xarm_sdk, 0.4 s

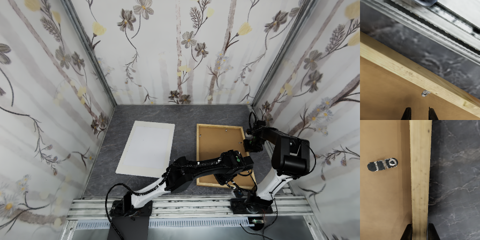R 311 -382 28, 9 -1 -100, -10 -99 0, 13. L 123 -169 53, 1 0 -100, -46 89 -1, 16. Camera -137 74 880, 64 -2 -77, -2 -100 1
right.set_servo_cartesian([310.5, -382.4, 27.8, -179.8, -5.3, -6.0])
right.set_gripper_position(118)
left.set_servo_cartesian([122.5, -168.8, 53.4, -179.5, 0.4, -152.7])
left.set_gripper_position(149)

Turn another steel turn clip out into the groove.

right.set_servo_cartesian([310.6, -382.3, 27.9, -179.8, -5.4, -5.9])
right.set_gripper_position(0)
left.set_servo_cartesian([125.6, -165.7, 52.4, -180.5, -0.1, -105.1])
left.set_gripper_position(140)
